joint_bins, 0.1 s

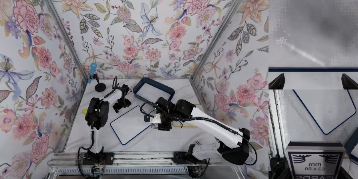R joints 55 78 82 -79 1 -35, 155 -85 227, 16 21 -96, 99 -2 16, 64. L joints -22 118 88 -61 1 -57, 354 161 49, 0 -1 -100, 58 -81 0, 94. Camera -124 61 886, 64 0 -77, -1 -100 -1

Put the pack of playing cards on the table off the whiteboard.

128 134 125 133 128 132 140 128 128 128 128 128 128 255
